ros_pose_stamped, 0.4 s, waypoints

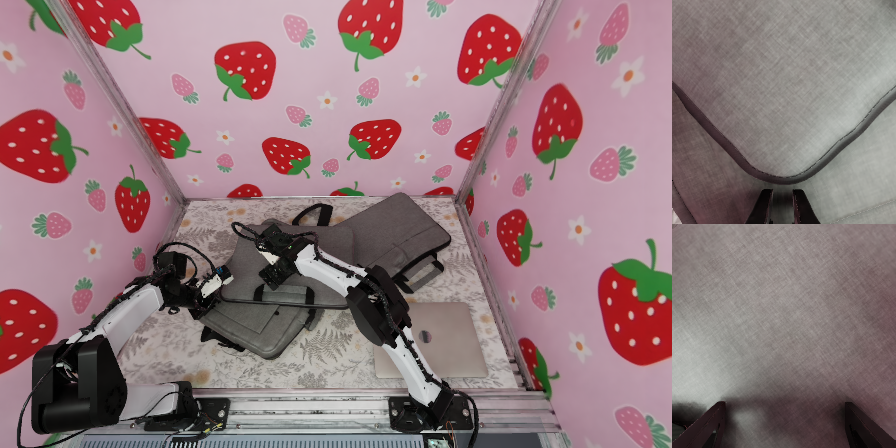R 367 107 81, 30 38 -88, 76 -65 -2, 85. L 275 286 64, 27 -29 -92, -75 -66 -2, 12. Camera -92 -88 879, 63 1 -78, 0 -100 -2
right_pose: {position: {x: 0.3675, y: 0.1069, z: 0.0807}, orientation: {x: -0.882, y: -0.402, z: -0.221, w: 0.113}}
right_gripper: {position: 0.0848}
left_pose: {position: {x: 0.2748, y: 0.2856, z: 0.0644}, orientation: {x: 0.891, y: -0.407, z: 0.189, w: 0.076}}
left_gripper: {position: 0.0123}

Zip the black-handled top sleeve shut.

right_pose: {position: {x: 0.3719, y: 0.0957, z: 0.0671}, orientation: {x: -0.892, y: -0.391, z: -0.208, w: 0.091}}
right_gripper: {position: 0.0857}
left_pose: {position: {x: 0.2798, y: 0.2840, z: 0.0660}, orientation: {x: 0.874, y: -0.438, z: 0.194, w: 0.081}}
left_gripper: {position: 0.0081}
